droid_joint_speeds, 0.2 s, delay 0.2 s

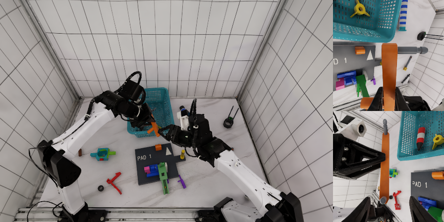R joints 30 66 53 -14 -27 51, 278 -55 262, 45 79 -42, 19 -54 -82, 57. L joints -35 106 112 -65 19 -61, 343 5 263, 21 -54 -81, 29 -76 58, 15. Camera -123 -60 886, 65 0 -76, 0 -100 0

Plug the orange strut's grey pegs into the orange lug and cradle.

[0.09, 0.11, 0.05, 0.06, 0.13, 0.05, 0.39, 0.00, 0.00, 0.00, 0.00, -0.01, 0.00, 1.00]
